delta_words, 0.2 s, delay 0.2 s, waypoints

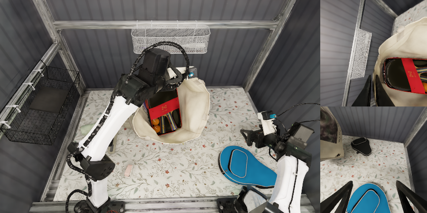R 409 646 410, -25 51 82, 96 1 28, 94. L 42 417 525, 39 39 84, 20 85 -49, 8. Camera 865, 0 77 64, 100 0 0

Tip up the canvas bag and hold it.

R down 1 tipaway 0 open 1 L right 8 up 36 near 1 tipaway 5 cw 1 tipright 7 close 8
